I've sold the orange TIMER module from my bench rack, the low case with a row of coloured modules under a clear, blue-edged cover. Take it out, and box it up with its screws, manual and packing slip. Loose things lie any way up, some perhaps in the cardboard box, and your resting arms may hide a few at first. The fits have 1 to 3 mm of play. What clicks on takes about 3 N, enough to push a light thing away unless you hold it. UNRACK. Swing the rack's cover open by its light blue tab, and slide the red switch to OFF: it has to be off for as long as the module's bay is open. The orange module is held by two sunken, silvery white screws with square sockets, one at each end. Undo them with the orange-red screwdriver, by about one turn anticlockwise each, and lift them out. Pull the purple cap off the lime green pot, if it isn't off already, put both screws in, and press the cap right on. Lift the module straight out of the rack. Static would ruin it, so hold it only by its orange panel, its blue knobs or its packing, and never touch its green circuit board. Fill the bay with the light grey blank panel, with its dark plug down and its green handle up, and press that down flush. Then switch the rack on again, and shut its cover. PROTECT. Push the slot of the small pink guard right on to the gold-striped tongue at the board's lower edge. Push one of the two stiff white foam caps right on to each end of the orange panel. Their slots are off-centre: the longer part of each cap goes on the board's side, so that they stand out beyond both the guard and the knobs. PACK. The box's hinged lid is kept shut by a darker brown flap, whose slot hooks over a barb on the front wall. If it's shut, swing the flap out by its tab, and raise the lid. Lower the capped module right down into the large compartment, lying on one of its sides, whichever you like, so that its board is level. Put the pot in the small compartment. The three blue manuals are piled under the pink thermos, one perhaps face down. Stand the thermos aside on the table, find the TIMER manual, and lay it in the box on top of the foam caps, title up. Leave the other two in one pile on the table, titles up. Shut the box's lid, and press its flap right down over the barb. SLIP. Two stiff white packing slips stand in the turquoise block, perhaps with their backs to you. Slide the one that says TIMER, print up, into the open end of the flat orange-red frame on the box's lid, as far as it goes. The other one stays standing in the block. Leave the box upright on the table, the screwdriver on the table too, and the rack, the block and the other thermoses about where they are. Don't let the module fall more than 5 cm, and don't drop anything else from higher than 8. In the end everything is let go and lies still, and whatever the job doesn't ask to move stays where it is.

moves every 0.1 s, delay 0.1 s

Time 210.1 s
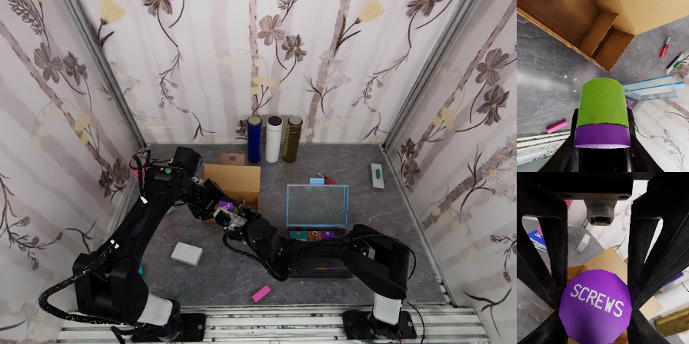C551 R476676354439513579560443556051 L476671351559579517561443555051

L495478485
R502502502 L495476484
R503504502 L498478487
R504506503 L499482489
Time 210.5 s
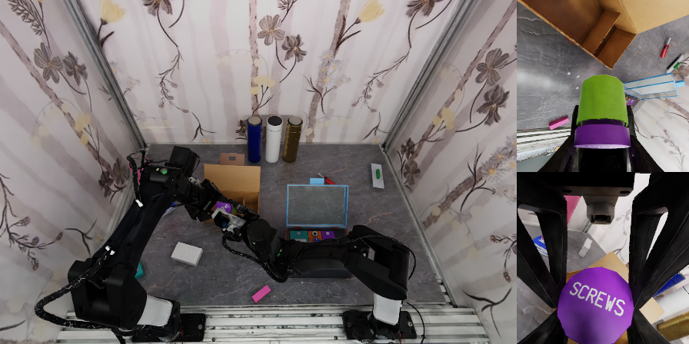C551 R475675352438512578560443557051 L475667348558580517561444556051

R504504503 L500488493
R503501502 L500491496
R502500501 L500491497
L500491498
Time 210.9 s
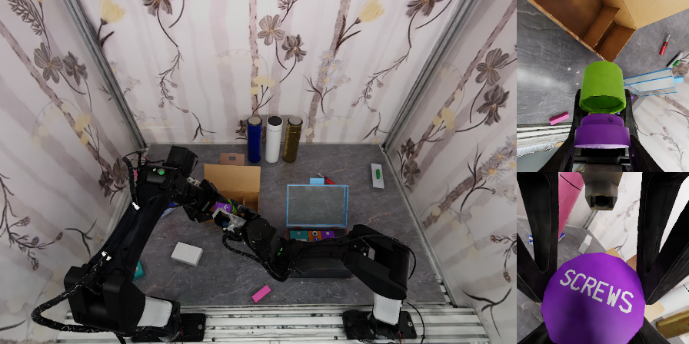C551 R476676353439514578559443556051 L475666347558580516561444556051

L500492498
L500495499
L500497499
hold
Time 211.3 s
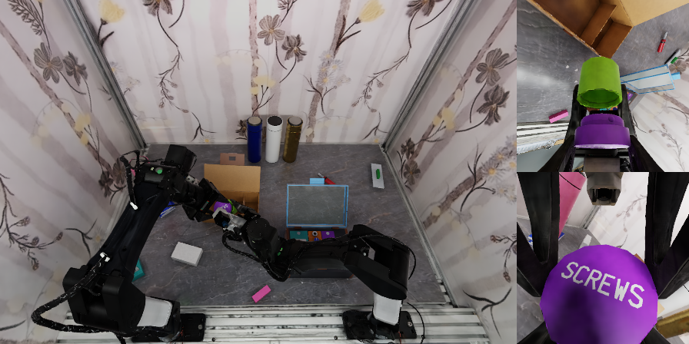C551 R476676353439514578559442556051 L475665347560579516561443555051

hold
hold
hold
hold
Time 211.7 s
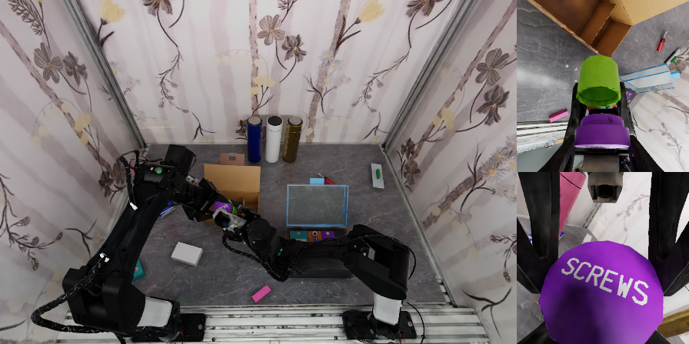C551 R476676353439514578559442556051 L475664346560578516561442555050

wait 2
R510508496496508506490
R521518493491516511490
R533530489486525516490
R538535485483531521490
R542537485481535524490
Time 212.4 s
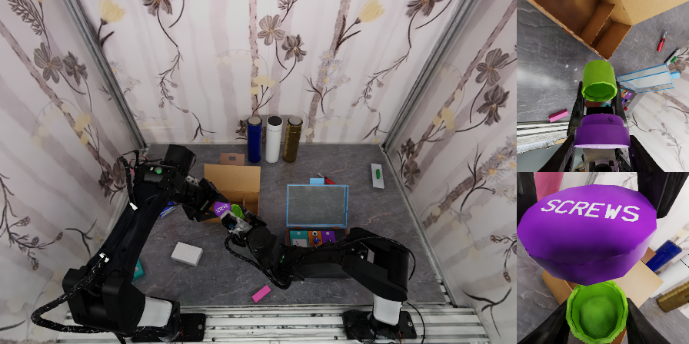C551 R484684350453517587575455549051 L475664346560578516561442555050

R547541487480538524490
R551547488479539523490
R553552486478539521490
R547551486482534517490
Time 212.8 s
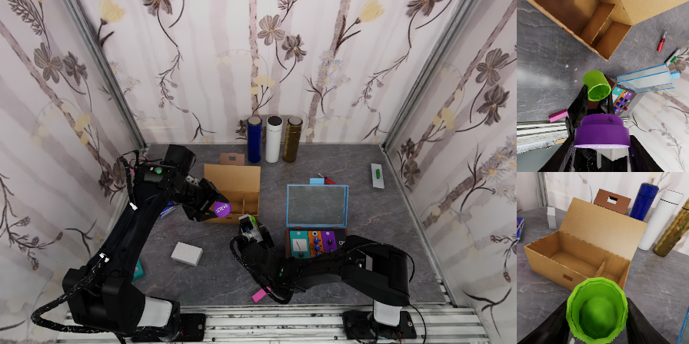C551 R494692347476526594594482529051 L475664346560578516561442555050

R539547488485529513490
R526538492491519507490
R518532494495512502490
R511519496499506499490
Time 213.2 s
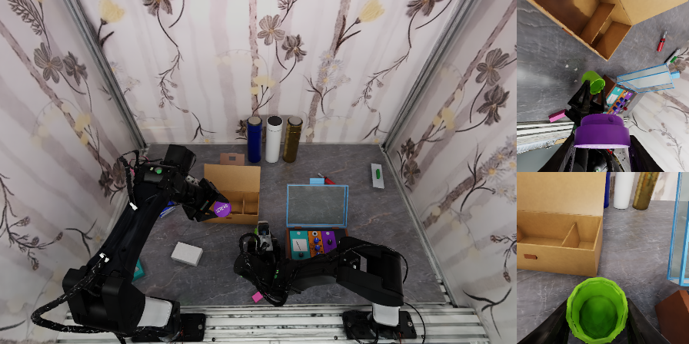C551 R504705345495539592600499505051 L475664346560578516561442555050

R506510497500504498490
R505504497501502497490
R504504497501502495490
R504504497501501494490
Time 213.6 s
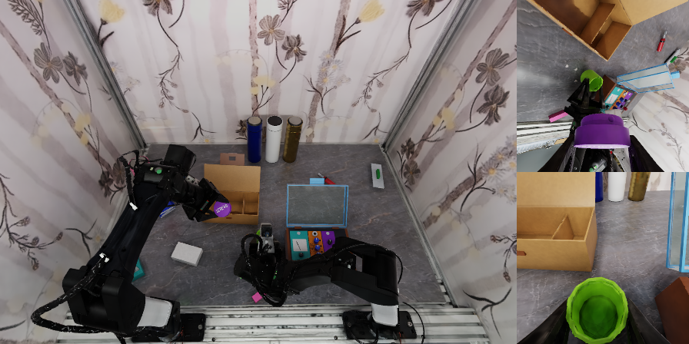C551 R505708344497540592600503502051 L475664346560578516561442555050

R504504497501501494490
R503503498501501495490
R502501499501501497490
hold
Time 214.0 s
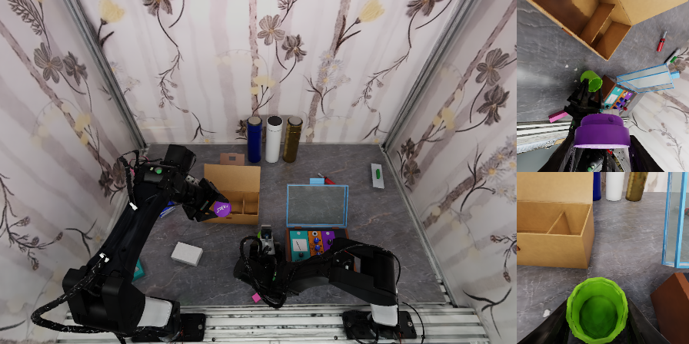C551 R507709344500539592600498501051 L475664347560578516561442555051

R499498500
R498499500
hold
hold
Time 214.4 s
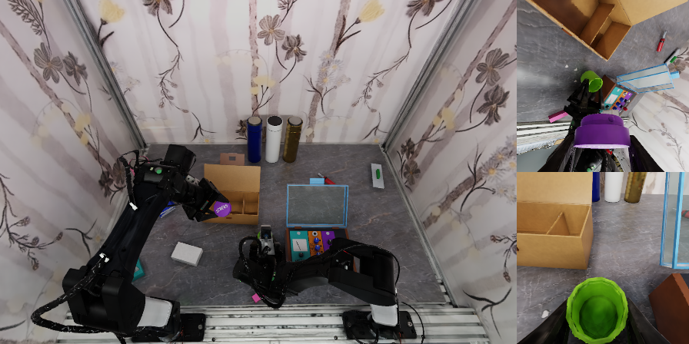C551 R506708344500538592600498501051 L475664347560578516561442555051

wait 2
R500502500
R500504500
R501507499
R501508499
R501509499
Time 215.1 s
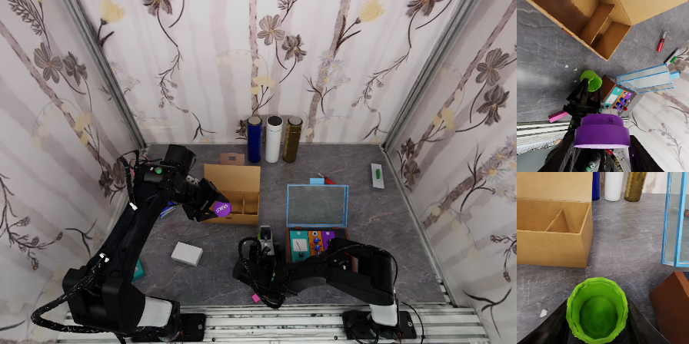C551 R506710344501539592600497501051 L475664347560578516561442555051

R502508499
R503508499
R504508498
R505507498
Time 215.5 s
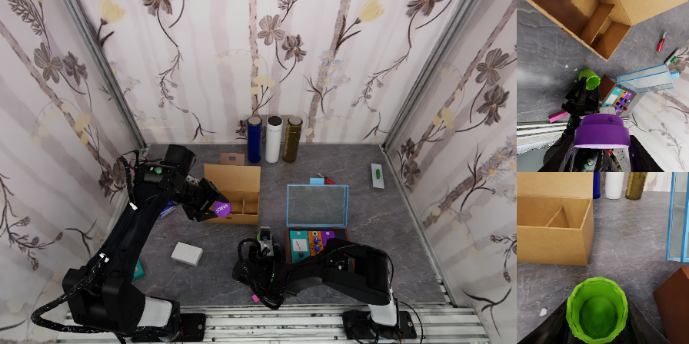C551 R506711344500539592600498501051 L475664347560578516561442555051

R505506498
R505505499
R504504499
R504504499
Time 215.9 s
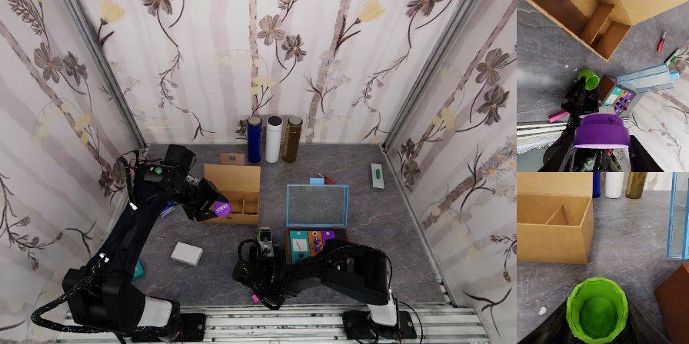C551 R506712343500538592600499501051 L475664347560578516561442555051

R504504499
R502502500
R502502499
R502502499
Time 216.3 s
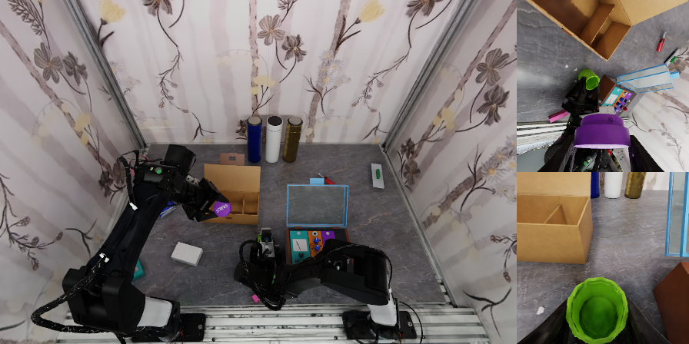C551 R507712343500538593600499500051 L475664347560578516561442555051

R502502500
R502502499
R501502500
R501502499
R501502499
R501502499
R501502500
R501502500
R501502499
R501502499
R501502499
R501502500
R501502500
R501502499
R501502500
hold
R500500500
R500498500
R499498500500500500515
R499498500500500500515
R499498501500500501511
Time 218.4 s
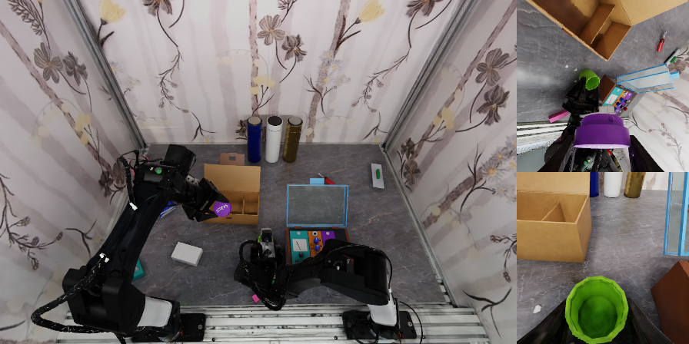C551 R508714343501540592600495501064 L475664347560578516561442555051

R495493503502500504500
R493491503503501505500
R493491503503501506500
R493490500503501505500
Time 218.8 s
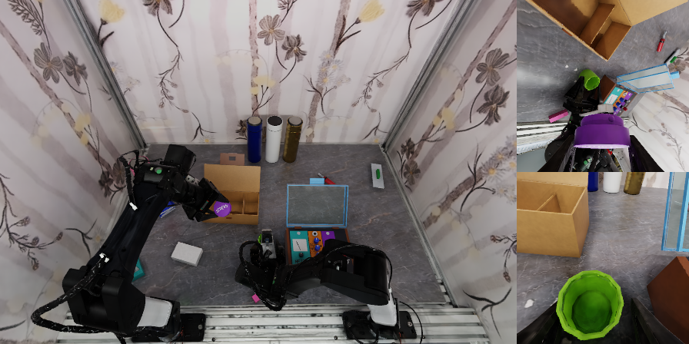C551 R508714342501540592600495501065 L475664347560578516561442555051

R494490498502501505500
R496489493502501504500
R496487488502501503500
R497484485502501502500
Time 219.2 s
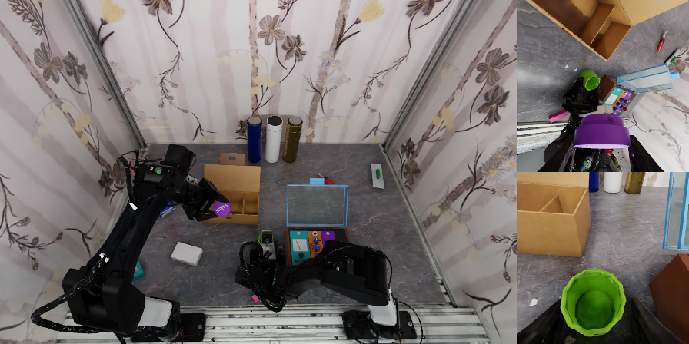C551 R508715341500540591600496502065 L475664347560578516561442555051

R497481484503501503500
R499477487502502503500
R501474490502502503500
R503471494501502503500
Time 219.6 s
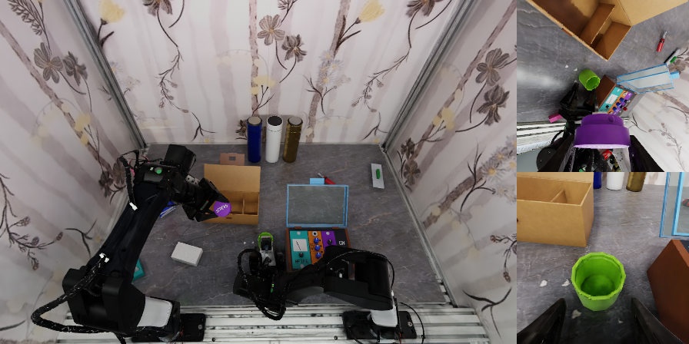C551 R507714336499541591600495503065 L475664347560578516561442555051

R504470497500501502500
R505470498498500501500
R505471498497499501500
R505473497496498501500
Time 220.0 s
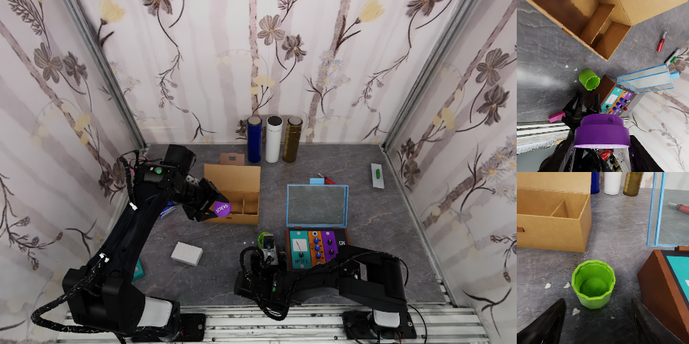C551 R509708335500542591600496503065 L475664347560578516561442555051

R505475497495498500500
R505477497494498499500
R506478497494498498500
R505477498494498498500
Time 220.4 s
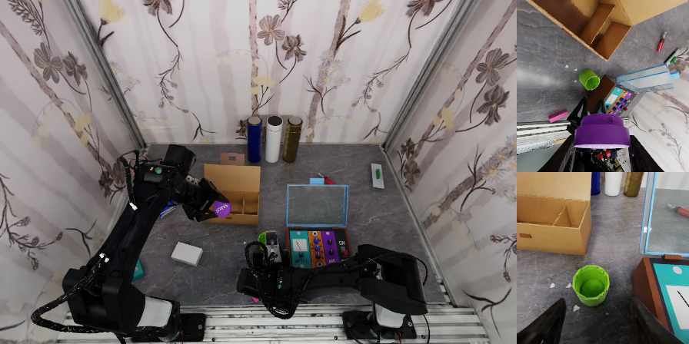C551 R510702333498546589600496505065 L475664347560578516561442555051

R506476499494498499500
R511474497491496498500
R516472495487494497500
R528472490477490494500
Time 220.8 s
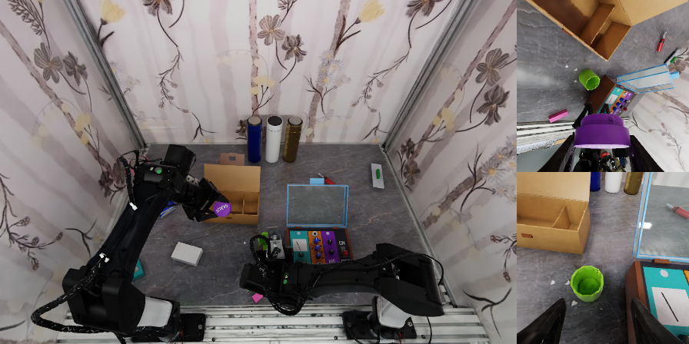C551 R513697332496553585600495507065 L475664347560578516561442555051

R538474486469487491500
R545483481463484488463
R547493476459481486463
R549505471457479485480
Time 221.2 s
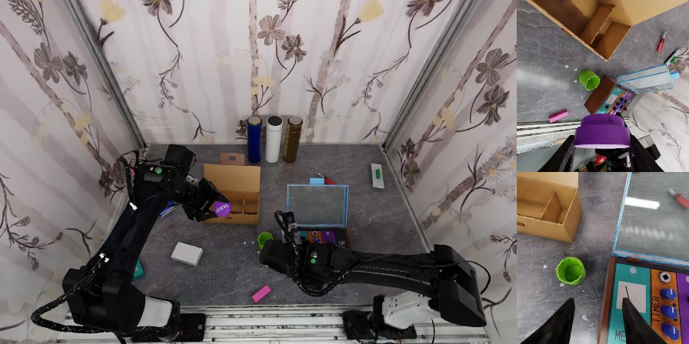C551 R526688331493577564598494518029 L475664347560578516561442555051

R549511467455477485500
R548512465455476487500
R546511463455476490500
R536513466462478493500
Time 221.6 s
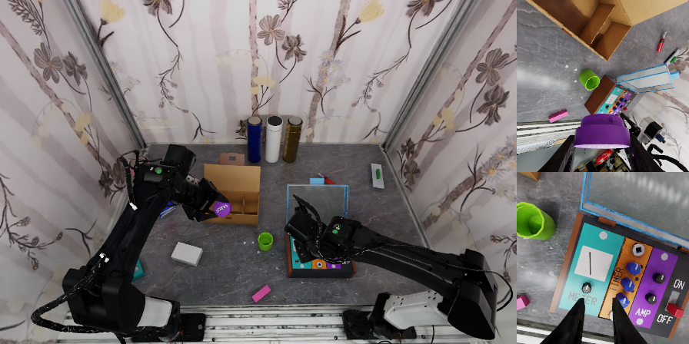C551 R541692327499595531594491533028 L475664347560578516561442555051

R526517470469481495500
R513517476479485498500
R505516482487490500500
R503510487492494501500
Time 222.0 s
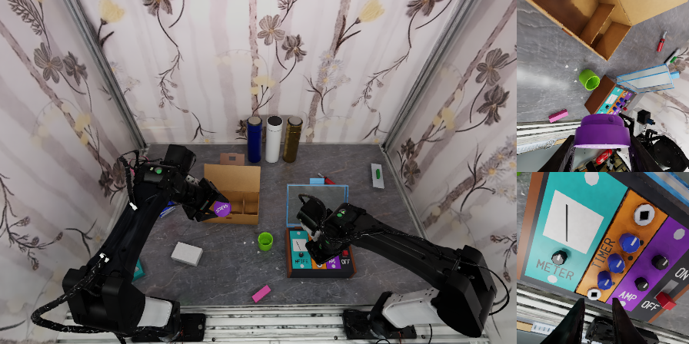C551 R549697321502600504588496547028 L475664347560578516561442555051

R501505492495496501500
R500502495497498501500
R500501496497498501500
R501501495497499500500
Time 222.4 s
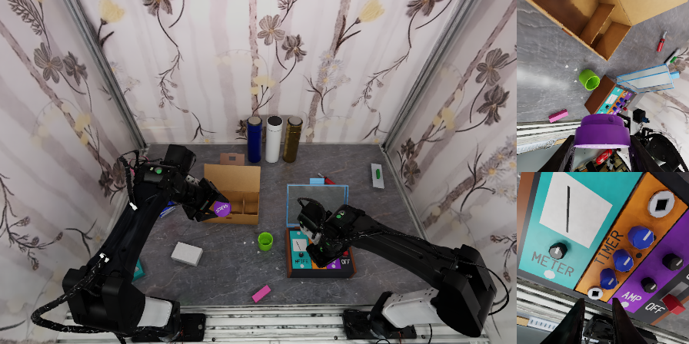C551 R549698320502600501586498550028 L475664347560578516561442555051

R501501495497499500500
R501501496
R502501496
R502501497
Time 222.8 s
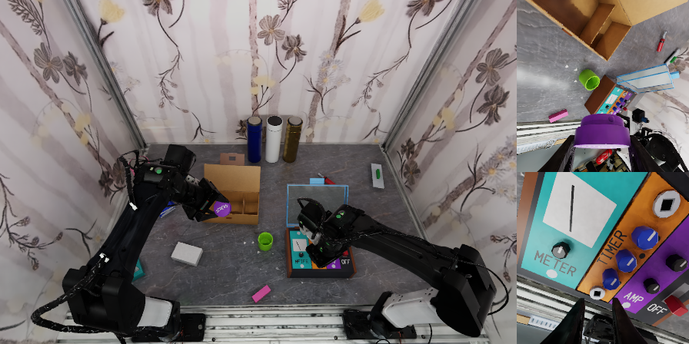C551 R549698319501600500586499551028 L475664347560578516561442555051

R502501498
R501500499
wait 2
R499501500
R498503500
R497506500
R496508500
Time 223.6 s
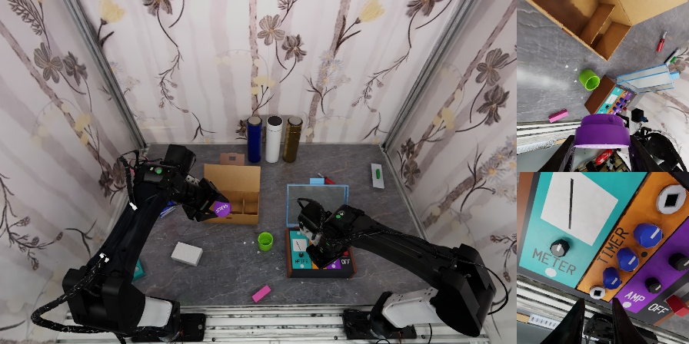C551 R549699319502600499586499551028 L475664347560578516561442555051

R495507501
R494507502
R494508503
R494508502
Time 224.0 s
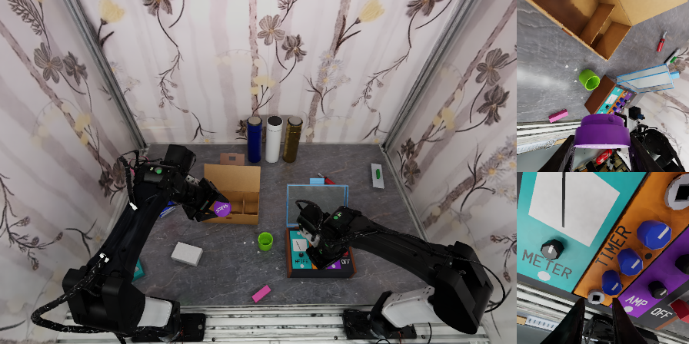C551 R550702318503600498586499551028 L475664347560578516561442555051

R495508502
R494508502
R494508502
R494507502
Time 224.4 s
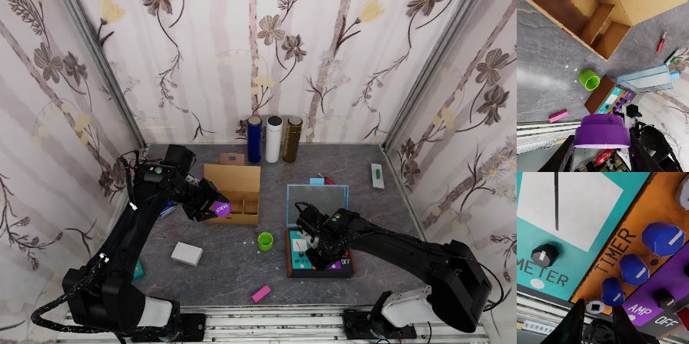C551 R550704318503600497586499551028 L475664347560578516561442555051

R500500500500500500500
hold
R500499500
R499498500
R498497500
R498496501
R498495501
R498495501
R498495501501500501482
R498496501501500501482
R498496501501500500490
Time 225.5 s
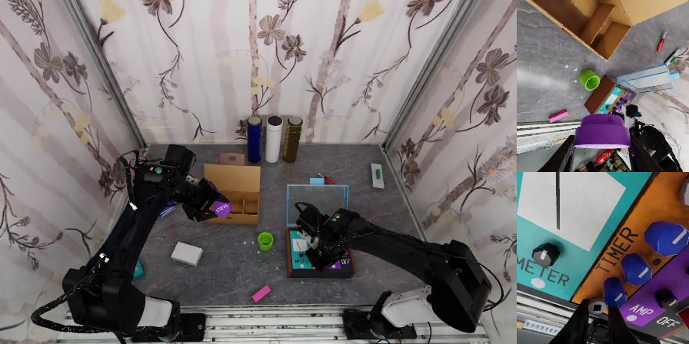C551 R549704318502600497586500551018 L475664347560578516561442555051

R498496502501500500493
R499496502501500500493
R499497502501500500493
R499496502
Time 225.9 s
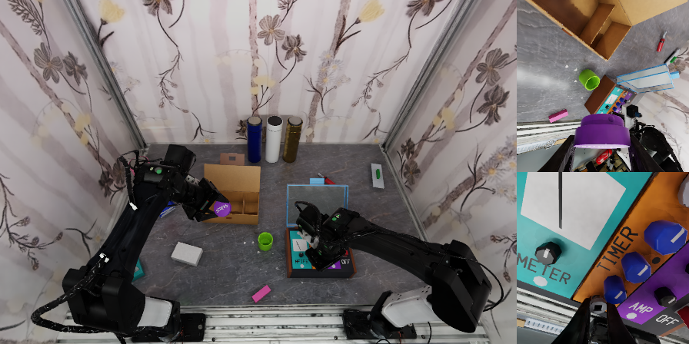C551 R549703318502600497586500551017 L475664347560578516561442555051

R499494502
R499492502
R499491502
R500491502
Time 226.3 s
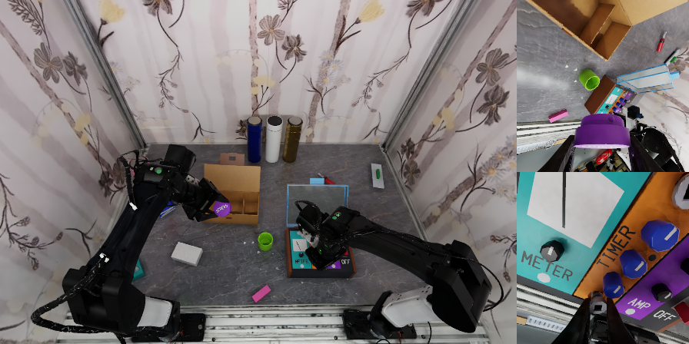C551 R549702318503600496586500551017 L475664347560578516561442555051

R500491501
R501490501
R500490501
R500490501
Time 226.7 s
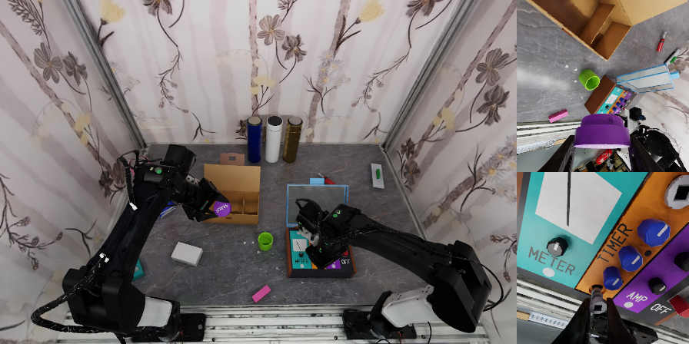C551 R549699318503600496586499551017 L475664347560578516561442555051

R500491501
R500493501
R500495501
R500497502
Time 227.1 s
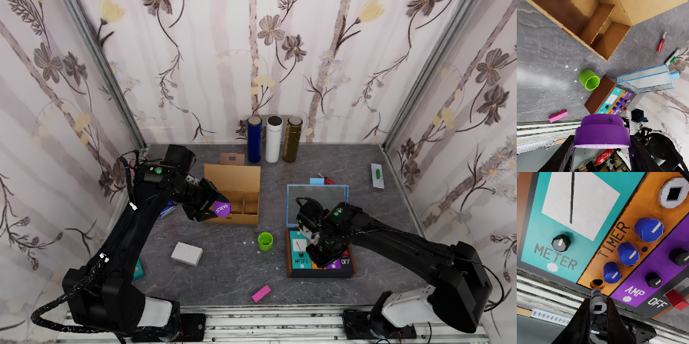C551 R549698318503600496586499551017 L475664347560578516561442555051

R500497502
R499497502
R499497502
R499498502
R500498502
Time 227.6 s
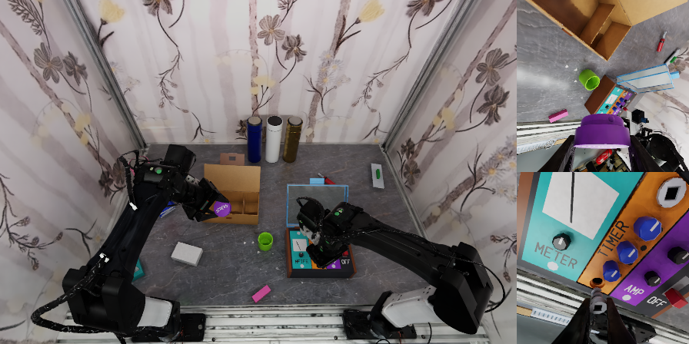C551 R549697318503600497586499551017 L475664347560578516561442555051

hold
hold
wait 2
R482489509501492501490 L496502498502505505490
R466479517501484502490 L491503497504510510490
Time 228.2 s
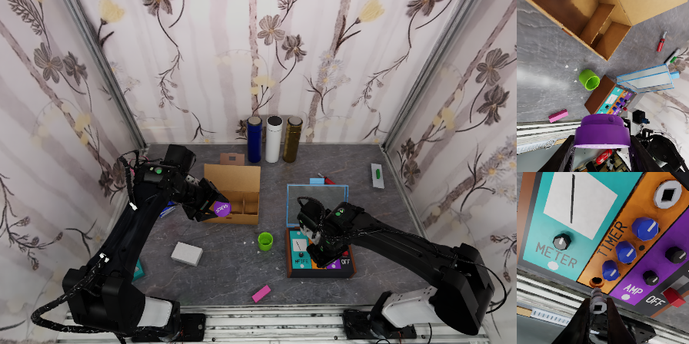C551 R549696319503600497586499551017 L475664347560579516561442555051

R448481528501480501490 L484506495508518517490
R441493530499479499490 L478510494511524523490
R441506530497481497490 L474516492511528527490
R441512530497483496490 L472517491511530530490
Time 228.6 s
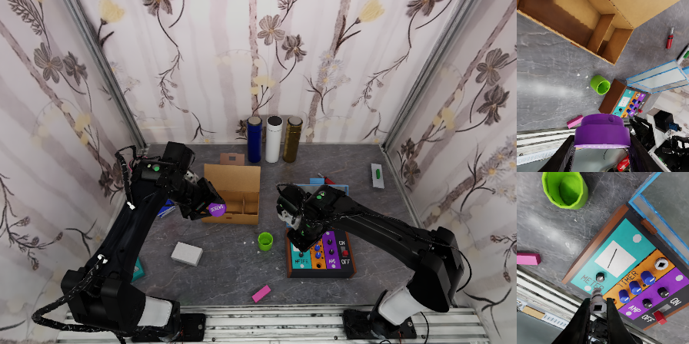C551 R531689329497600502576500565017 L470664346550585517575447540050

R440514530497485497490 L471517491512532531490
R440515530498486497490 L471515491512533531490
R454522522497488496490 L470514492513533531490
R468528515497491496490 L469513490513533531490
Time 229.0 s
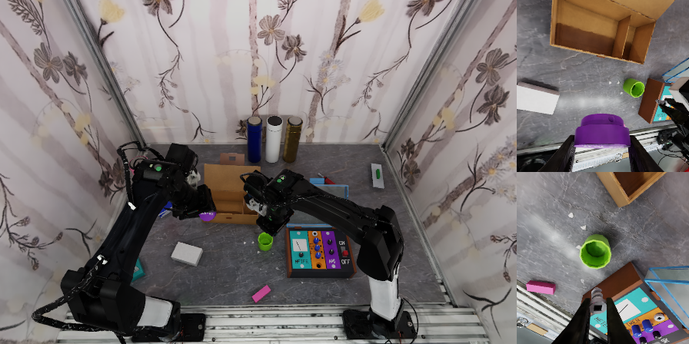C551 R507691343496600504565500576017 L462668344528594518595471507050

R488531503496494495490 L472512490511529528490
R497529498496496495490 L476510494510525525490
R500522496497497496490 L484508499507517517490
R501519496497498496490 L490507501504511511490
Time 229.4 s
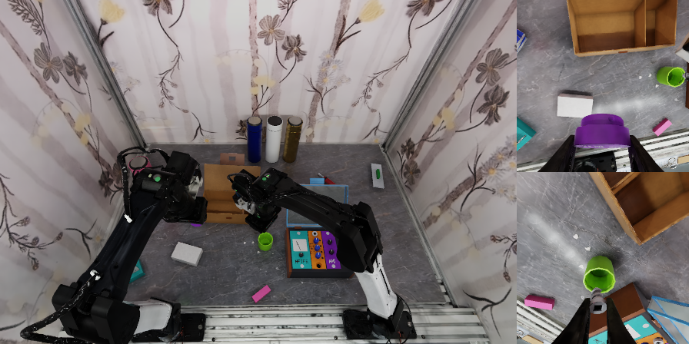C551 R504695345497600502562500578017 L456669341513597522598491483050

R501519495497498496490 L495505502502507507490
R502519495496498496490 L498505501501505505490
R502519495496498496490 L499505500500504503490
R502519495496498496490 L499505500500503503490
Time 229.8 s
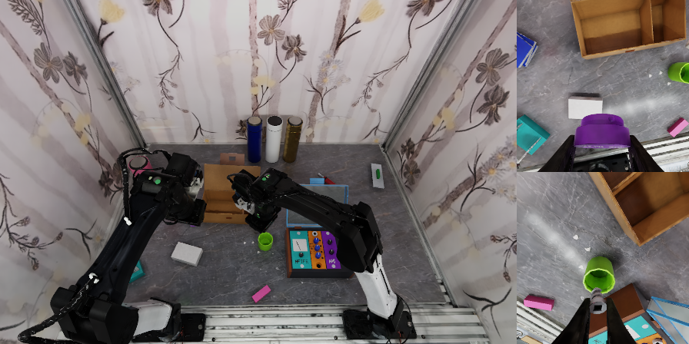C551 R504695345498600502561500579017 L454670341508597524597498477050

R501517495497499497490 L499504500500502502490
R500512496498499498490 L500502500
R499505498
hold
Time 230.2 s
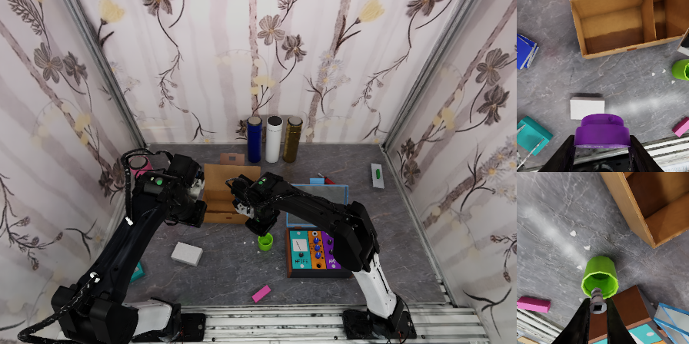C551 R504700344501600500560500580017 L454671341507597524597499476050

hold
hold
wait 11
R500504500
R500509499
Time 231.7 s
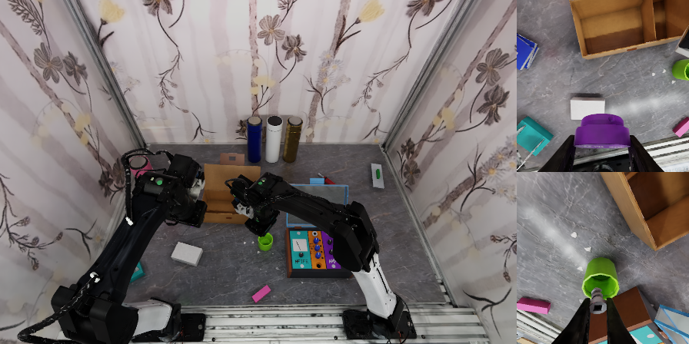C551 R504700344501600500560500580017 L454671342507597524597500475050

R500513499
R498513500
R496510502
R495507503
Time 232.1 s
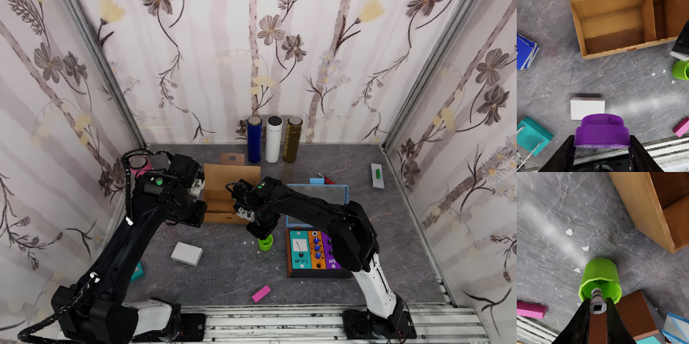C551 R505705343503600498560500580017 L454671342507597524597500475050

R495505503
R496506502
R497508501
R498508501
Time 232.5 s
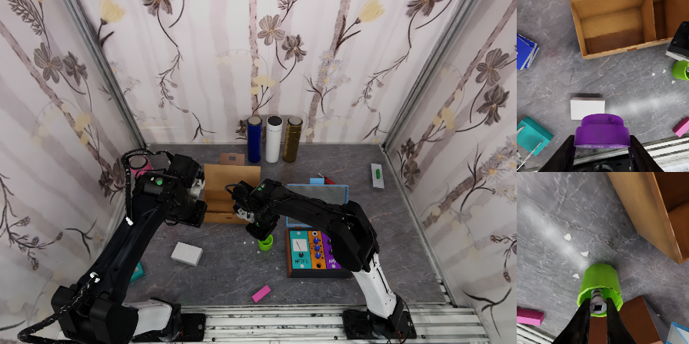C551 R505707343502600499560500580017 L454671342507597524597500475050

R497505501
R496502502
R497501501
R498501501
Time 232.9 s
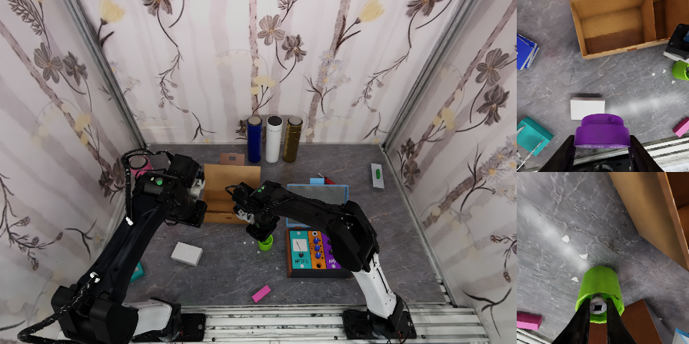C551 R505708343501600500560500580017 L454671342507597524597500475050

R498501500
hold
hold
R499501500500500500514
R499501500500500500507
